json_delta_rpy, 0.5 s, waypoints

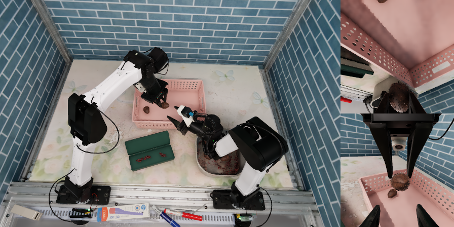R 312 -36 145, 57 82 -4, 81 -55 20, 48. L 344 13 173, -2 -34 -94, 81 -55 18, 27. Camera -143 -18 877, 53 -1 -85, 3 -100 2

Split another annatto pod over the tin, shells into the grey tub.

{"right": {"position": {"x": 20.2, "y": 28.6, "z": 7.0}, "rotation": {"roll": 0.7, "pitch": -0.9, "yaw": -0.5}}, "left": {"position": {"x": 0.7, "y": 0.2, "z": -0.3}, "rotation": {"roll": 0.1, "pitch": 0.2, "yaw": -0.2}, "grip": 0.23}}
